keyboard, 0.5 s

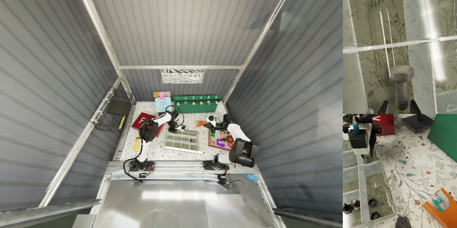R 283 738 439, -80 47 38, 44 1 90, 0. L 26 860 436, 29 93 -24, -28 -15 -95, 23. Camera 897, -1 79 61, 100 2 0

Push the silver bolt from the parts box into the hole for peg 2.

L> x1
